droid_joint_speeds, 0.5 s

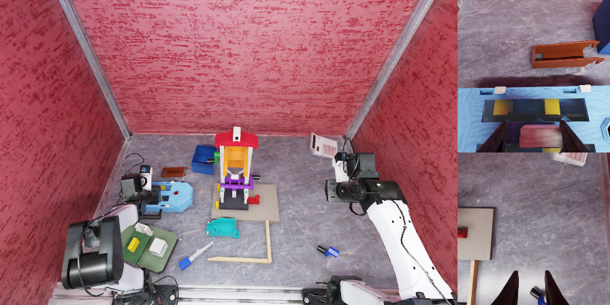R joints 0 66 66 -58 -1 0, 288 -304 227, 53 0 -85, 0 -100 0, 27. L joints 11 85 33 9 9 8, 370 353 73, 74 0 -67, -1 -100 0, 56. Camera -122 37 898, 65 1 -76, 2 -100 1

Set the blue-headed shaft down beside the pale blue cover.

[0.00, 0.00, 0.00, 0.00, 0.00, 0.00, 0.72, -0.11, -0.62, -0.08, -0.69, 0.03, 0.15, 0.43]
